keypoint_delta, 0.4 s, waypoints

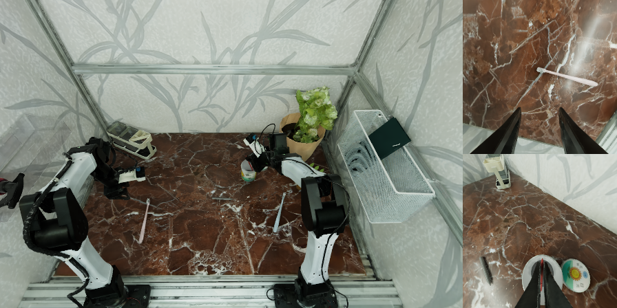R 77 763 606, -61 60 52, 67 3 75, 4. L -400 770 448, 20 98 6, 31 0 -95, 56. Camera 887, 0 77 64, 100 0 0

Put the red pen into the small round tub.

R502523502503498506497498499 L500500500501500496499500504
